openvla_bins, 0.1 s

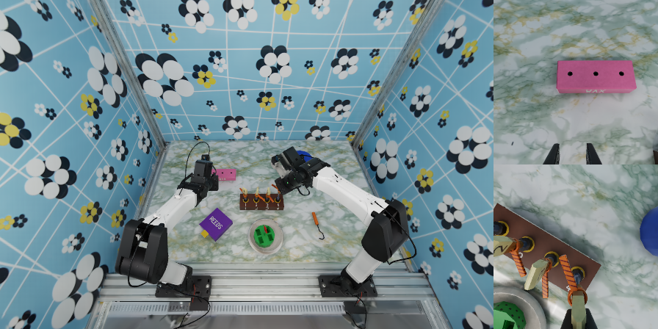R 147 91 844, -19 29 94, 86 -40 31, 8. L -166 66 903, 1 -11 99, 100 0 -1, 21. Camera 884, -1 -62 -78

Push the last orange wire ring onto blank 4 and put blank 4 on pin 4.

128 130 131 128 128 128 0 129 127 128 129 129 128 61
